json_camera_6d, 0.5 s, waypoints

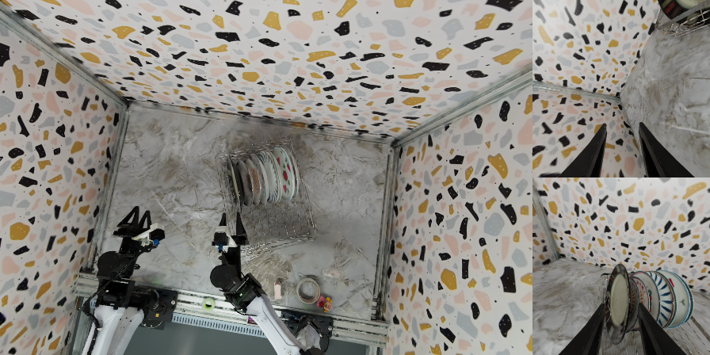R -110 123 848, -3 -96 27, 99 -7 -14, 41. L -408 114 885, 11 -91 41, 40 42 81, 41. Camera 1119, 0 -12 -99
{"right": {"position": [-0.110, 0.123, 0.848], "rotation": [-0.155, -0.264, -0.952, 0.987, -0.074, -0.141], "gripper": 0.041}, "left": {"position": [-0.408, 0.114, 0.885], "rotation": [0.909, -0.073, -0.411, 0.402, 0.419, 0.814], "gripper": 0.041}}

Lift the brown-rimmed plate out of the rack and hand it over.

{"right": {"position": [-0.106, 0.120, 0.845], "rotation": [-0.167, -0.263, -0.950, 0.986, -0.027, -0.166], "gripper": 0.040}, "left": {"position": [-0.392, 0.116, 0.849], "rotation": [0.971, 0.237, -0.039, -0.088, 0.503, 0.860], "gripper": 0.040}}
